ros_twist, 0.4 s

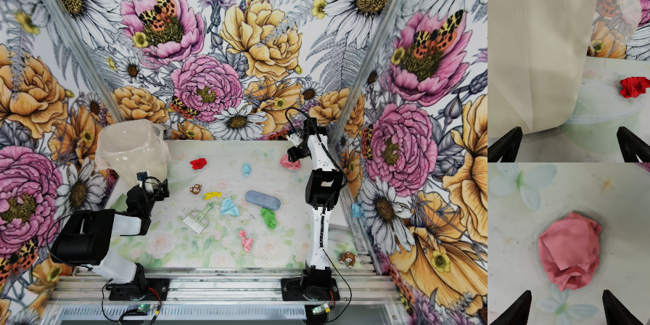R 556 -328 95, 33 13 -94, 45 -89 3, 70. L 398 327 103, 96 8 -26, 9 -100 4, 94. Camera -130 -72 878, 64 0 -77, 0 -100 0

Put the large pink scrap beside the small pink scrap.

right_twist: {linear: {x: -0.001, y: 0.000, z: -0.001}, angular: {x: -0.01, y: 0.00, z: -0.01}}
right_gripper: {position: 0.069}
left_twist: {linear: {x: 0.000, y: 0.000, z: 0.000}, angular: {x: 0.00, y: 0.00, z: 0.00}}
left_gripper: {position: 0.094}
